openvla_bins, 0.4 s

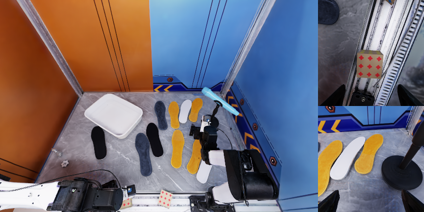R 252 124 824, 8 -42 90, 100 7 -6, 92. L -175 394 564, 24 57 78, 29 73 -62, 83. Camera 788, -1 -65 -76

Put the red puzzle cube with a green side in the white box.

128 128 128 128 128 128 255 136 144 153 128 134 137 229
